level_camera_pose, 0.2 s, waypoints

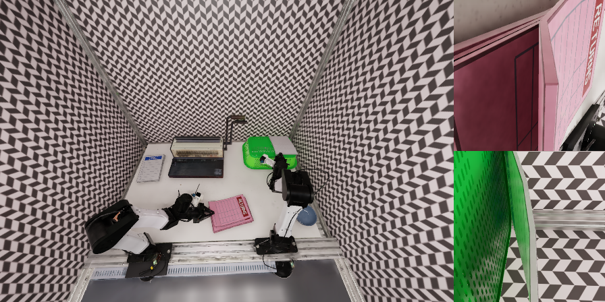R 333 739 605, 32 6 94, 0 -100 6, 2. L -83 832 279, 85 50 15, 47 -87 16, 2. Camera 883, 0 76 65, 100 0 0
R583685401532506594500400506002 L479708320585550515547413516002

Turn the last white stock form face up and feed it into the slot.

R584683401532506594501400506000 L479709317587548511547413514000
